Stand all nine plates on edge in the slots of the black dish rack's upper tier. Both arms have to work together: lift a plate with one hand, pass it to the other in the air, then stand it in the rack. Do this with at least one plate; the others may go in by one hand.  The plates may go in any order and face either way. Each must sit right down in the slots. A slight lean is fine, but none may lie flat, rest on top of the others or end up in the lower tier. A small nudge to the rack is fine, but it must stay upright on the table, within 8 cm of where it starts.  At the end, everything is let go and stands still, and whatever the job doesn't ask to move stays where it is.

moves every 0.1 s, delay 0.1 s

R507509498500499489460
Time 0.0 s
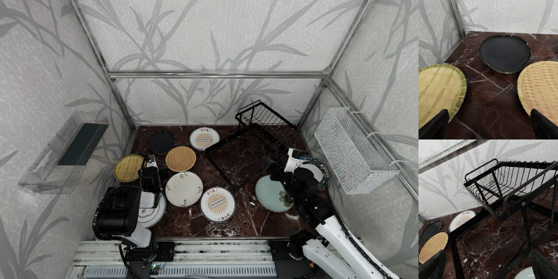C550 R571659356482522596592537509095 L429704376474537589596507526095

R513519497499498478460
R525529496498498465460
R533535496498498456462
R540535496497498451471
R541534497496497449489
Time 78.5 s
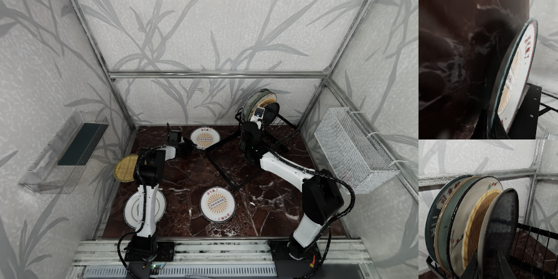C550 R559644402542501591591505458018 L482720422556559558540419543005

R480515452483499478500 L496497498
R470518447478493466500 L493466507507502497496
R462522445475488457500 L490434516513504495496
R459527446475484451500 L485420514508501492496
R459530448476483448500 L480406512504497490496
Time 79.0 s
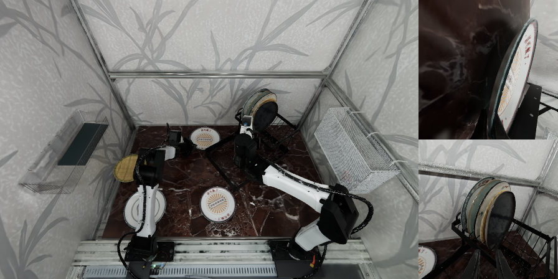C550 R545639382529504596593477472018 L481719422557559557540420544005

R460530450479482446500 L479395499502494489496
R461529452482482445500 L481393485500494488496
R460527453486482445500 L488398463504501493496
R460524454489481446500 L494409448507507498496
R458523456492481446500 L503423433511516504496
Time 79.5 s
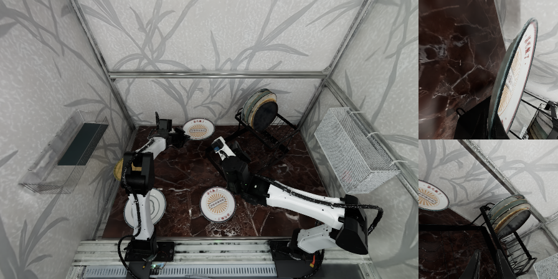C550 R524640357500511599565425509018 L473690414555560558532420551005

R457520457495481448500 L510432427515522509496
R458517461498483453500 L513438424518526511496
R458522464500484456500 L513442422520528512496
R467532477500489465500 L515444423520529511496
R476537487500493473500 L515446424519528510496
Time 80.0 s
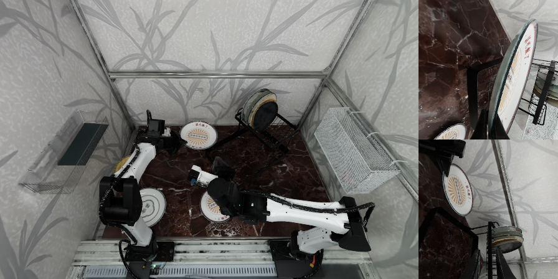C550 R506639339478516596522405521018 L475671385558563551555423531005

R488533497500498481500 L513450435518525508496
R493528501499499486500 L512454445517521505496
R495526502499500489500 L509461464515516502496
R495527502499500490500 L507465479514511500496
R495527502499501491500 L506472491511507498496
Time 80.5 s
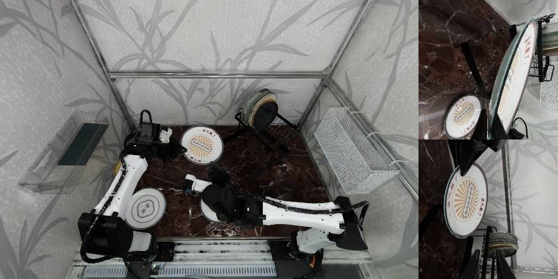C550 R505641338477517596513403521018 L477659367561563547568427510005

R495527502498501491500 L506474497510506497496
R495524502498501492500 L506473499511505496496
R498517501499501495500 L506472501511504496496
R501508501 L506471501511504495496
R502502500 L506471501511504495496
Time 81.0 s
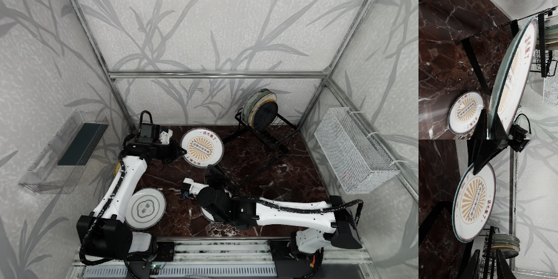C550 R503648338478520596505403522018 L477659365562564546569428508005

L506473502511504495496
R501499500 L505478503509503496496
R501499500 L503487504506502498496
R501498500 L501495504503501499496
R501498500 L500500503
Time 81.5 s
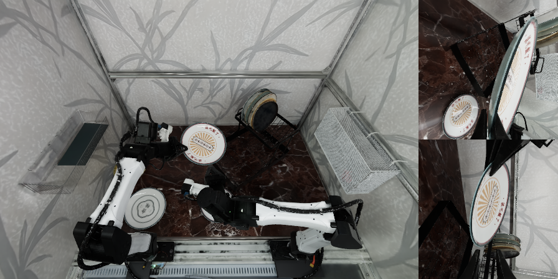C550 R503648338479520596506403522018 L479652365566557549566425498005

L499503502
R501498500 L499503501
R501498500 L499504501
R501498501 L500504500
L500504501
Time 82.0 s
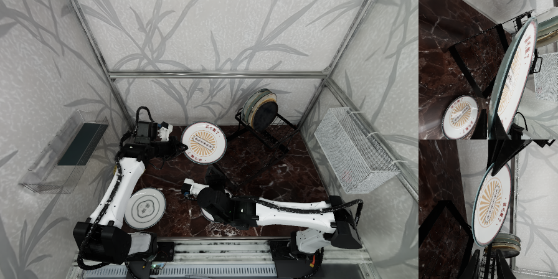C550 R503648338479520596506403522018 L479651365566556549566425497005

L499504501
L499504501
L499504501
L500504500
L500504500
L500503500
L499503500
L499503500
L499503500
L499502500
R494510505498498502516 L499502500
R487521511496497504516 L500502500
R483527519494496504510 L500502500
R481534527493496502500 L500502500
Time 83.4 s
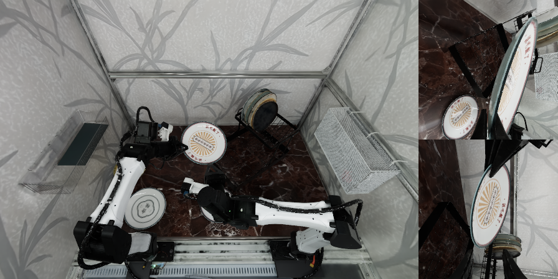C550 R502649340478520595508403522033 L479652365566557549566425498005

R483528530495496501500
R484517528496496501500
R488509522498496501500
R492505517499497501500
R493501510499497502500
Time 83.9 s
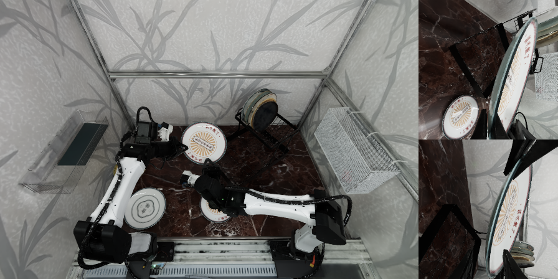C550 R500657351480525595507404527034 L479652365566557549566425498005

R492501505499497502500
R491502502499497501500
R491501502499497501500
R492501502499497501500
R492501501499497501500
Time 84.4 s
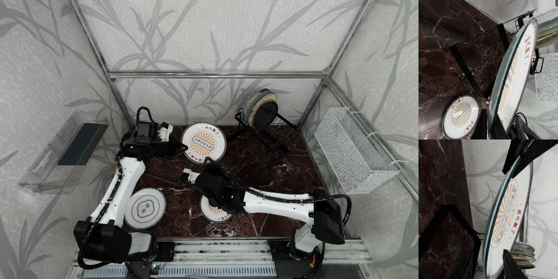C550 R500657352480525595507404527034 L479652365566557549566425498005

R494501501
R496501501
R498500501
hold
hold
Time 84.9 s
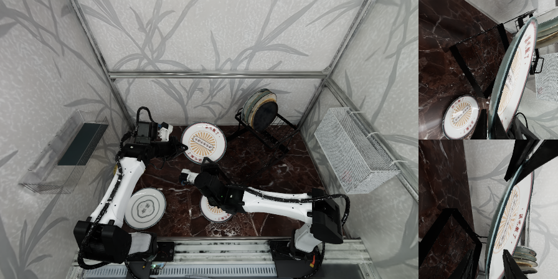C550 R498658353477526594507404528034 L479652365566557549566425498005

hold
hold
R501500500500501500466
R501500501500501500466
R501501501500500500486
hold
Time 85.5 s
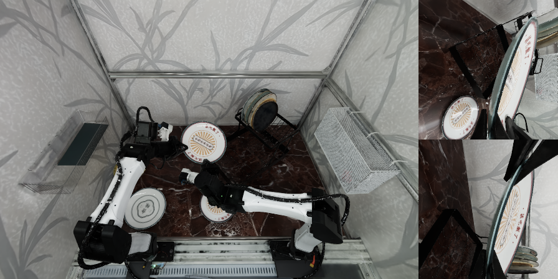C550 R498657353477526594509405529005 L479652366566556550566425498005

L499502498
L499502498
L499502498
L500502498
L500502498
L500502498
L499502498
L499502498
L500502498
L500502498
L500502498
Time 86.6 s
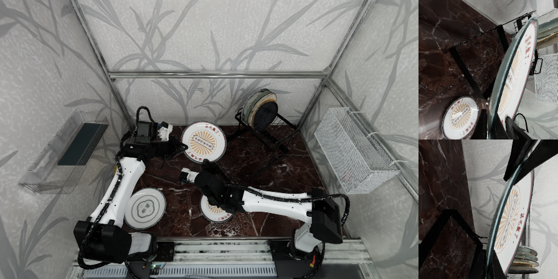C550 R498657353477526594509405528005 L479652366566556550566425498005

L499502498
L500502498
L500502498
L500502498
L500501498
L500501498
hold
L499501500499499500514
L498502502500498501514
L488492495502500502512
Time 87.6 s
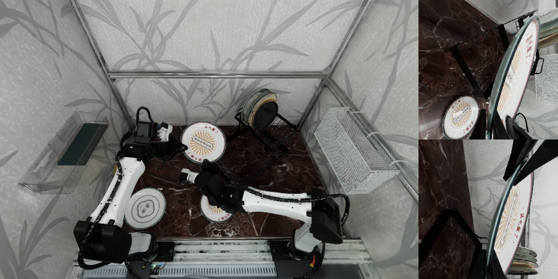C550 R498659353477527593503404529005 L479653365565558549566425500017

R500494501501502505496 L479481489505501504500
R513482497503506511496 L460481485515499513500
R527471494504509515496 L446483484524496522500
R551452503507518522496 L442491485533494531500
R568434513510526528496 L441501490536491538500
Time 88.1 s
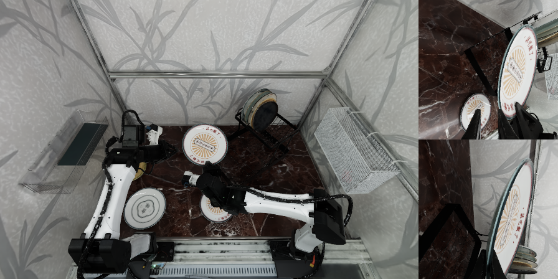C550 R503658352479527594505404529005 L464650357554559560578438491018

R578424522512532534496 L443509495535490541500
R584426527512535537496 L442506499534489542500
R581433529513535539496 L446503499531488540500
R576435529514533542496 L450500499528488537500
R568444536516529546496 L464496501522490527500
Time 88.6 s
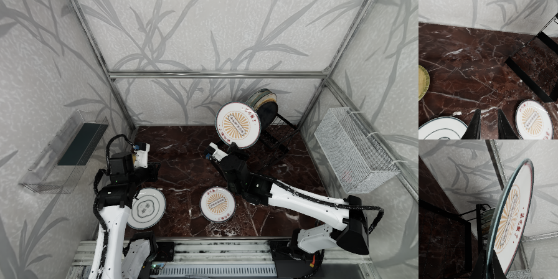C550 R532634363509512599547412506005 L447660348521554581598484485018

R561452542518526549496 L474493503516492517500
R551462544521519552496 L484487508512494510500
R540468546524513555496 L488486510510495505500
R528481544525507553496 L490484511509496503500
R519488543526502551496 L492484511509496502500
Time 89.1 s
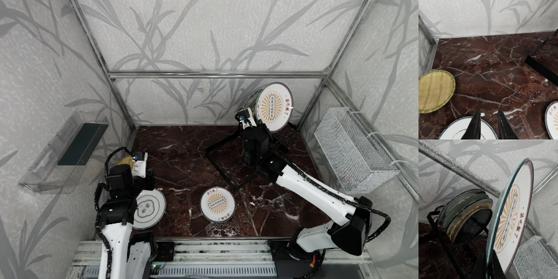C550 R554623378534505594580446474005 L442662346512550586599498488018

R513496537525499548496 L492484511508496502500
R510502534524497545496 L493484510508496501500
R507507530521496540496 L494485509507497501500
R504511528519496535496 L496488508506498500500
R499507524515497526496 L497491506504498500500
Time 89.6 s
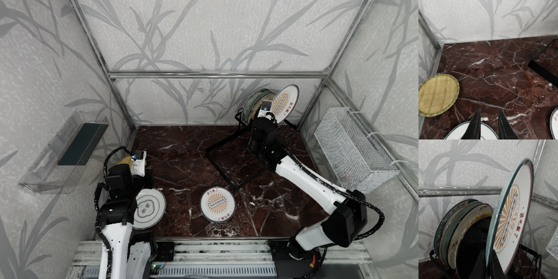C550 R563626391537501593593494463005 L441659347509546588599501489018

R497500519512498518496 L498495504
R496494513510498513496 L499498502
R497490508508498510496
R498488506508498508496
R498488505507498507496
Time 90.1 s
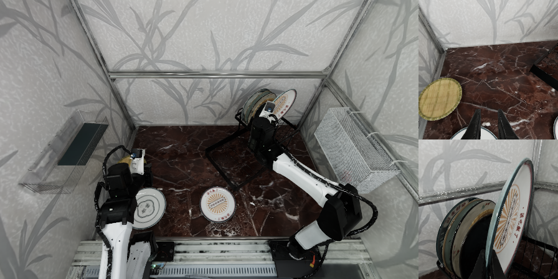C550 R563630396537501593593509463005 L440658349507544590600501491018

R497488505507499506496
R497489504506499506496
R498490504506499505496
R498491503504499504496
R499492502503499503496
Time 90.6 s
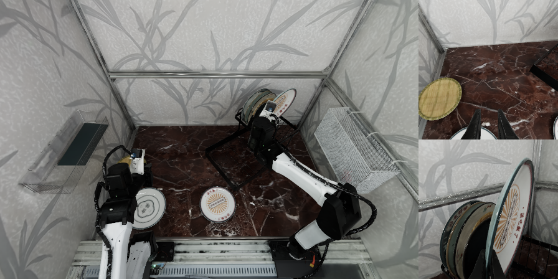C550 R563629397536499593592515465005 L440658349507544590600501492018

R500495501
hold
hold
R500502500
R500502500
hold
R500502500
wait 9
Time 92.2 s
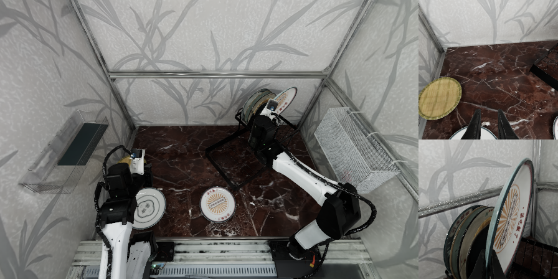C550 R563627397536498593592518465005 L440658349507544590600501492018

hold
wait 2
R499507500501501498496
R498513500503501497496
R497522501503501496496
R495527503504501495496
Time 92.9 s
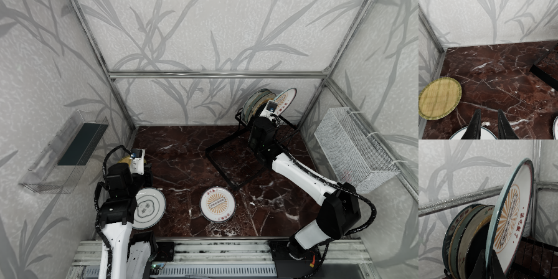C550 R563631397536497593592516465005 L440658349507544590600501492018

R495526503503501496496
R497524501503502496496
R497523501501502497496
R498525501500502497496
R498528501497501496496
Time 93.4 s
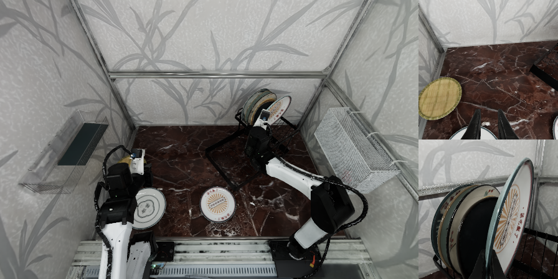C550 R562642399536496593593510465005 L440658349507544590600501492018

R498531499494501494496
R498517498496500496496
R499503498499500499496
R499498498
R499498498
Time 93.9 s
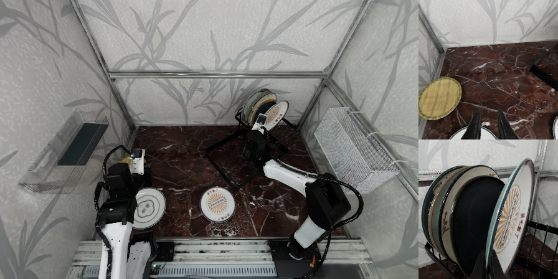C550 R561649399536499593593505464005 L440658349507544590600501492018

R499498498
R499498498
R498498498
R499498498
R499498498
R499498498
R499498498
R499498498
R499498498
R499498499
R500498499
R500498499
R500498499
R500498499
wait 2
R500502500500500499514
R501506500499500499514
R500509488496502497511
R498515477493503495500
R486518467490498489500
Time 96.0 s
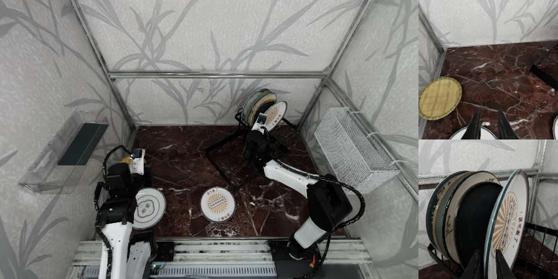C550 R560646396536498593593506464018 L440658349507544590600501492018

R476519464488492484500
R462527466486482476500
R452536470485473470500
R446545472485468465500
R442549472486466462500
